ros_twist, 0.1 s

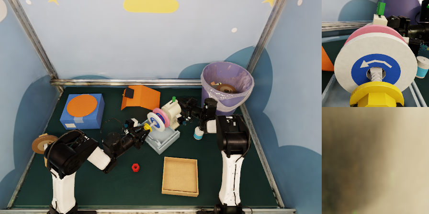R 541 -165 110, 63 77 -13, 9 9 99, 51. L 369 18 113, 69 -73 -5, -71 -68 18, 33. Camera -133 -43 882, 64 -2 -76, 0 -100 2

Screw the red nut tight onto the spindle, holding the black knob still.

right_twist: {linear: {x: 0.000, y: 0.000, z: 0.000}, angular: {x: 0.00, y: 0.00, z: 0.00}}
right_gripper: {position: 0.009}
left_twist: {linear: {x: -0.001, y: 0.004, z: 0.003}, angular: {x: 0.00, y: 0.00, z: 0.00}}
left_gripper: {position: 0.000}
